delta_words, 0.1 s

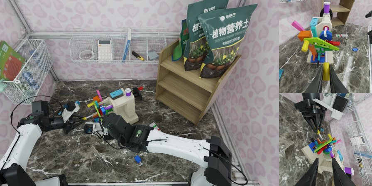R -165 621 361, -61 46 64, 18 -71 68, 34. L -289 685 405, 75 50 43, 52 -3 -86, 13. Camera 879, -1 77 64, 100 1 0

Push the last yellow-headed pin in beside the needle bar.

R right 1 down 2 near 2 tipnear 4 cw 9 tipleft 12 L right 4 down 12 away 12 tipaway 2 tipleft 2 close 13
